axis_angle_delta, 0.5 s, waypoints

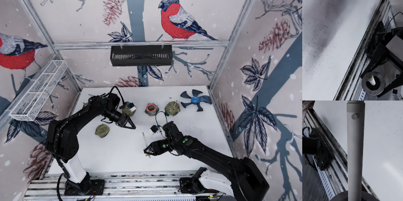R 147 -37 138, -3 84 -55, 45 -48 -76, 44. L 262 48 188, -30 -78 -54, -44 -39 81, 32. Camera -121 -56 880, 64 0 -77, -2 -100 -1

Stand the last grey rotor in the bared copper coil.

right position: 0.5 0.0 -0.4; rotation: 0.26 -0.93 0.24 4.4; gripper: 0.0
left position: -1.6 -2.0 0.0; rotation: -0.55 0.80 -0.26 8.7; gripper: 3.2
